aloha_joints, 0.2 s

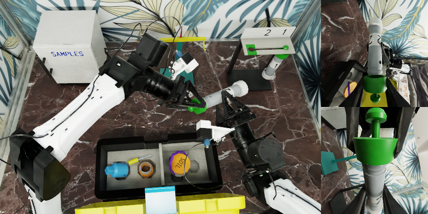R joints 23 62 15 59 0 -80, 323 -174 253, 91 37 18, -10 -23 97, 32. L joints -38 114 110 -47 57 -32, 293 -100 269, -26 -87 -43, -31 -34 89, 42. Camera -3 -2 843, 45 0 -89, -1 -100 0
[-0.663, 1.989, 1.921, -0.814, 0.994, -0.552, 0.44, 0.397, 1.087, 0.260, 1.021, 0.001, -1.402, 0.33]

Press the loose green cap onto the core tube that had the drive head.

[-0.663, 1.990, 1.921, -0.814, 0.996, -0.551, 0.21, 0.397, 1.087, 0.260, 1.021, 0.001, -1.402, 0.16]
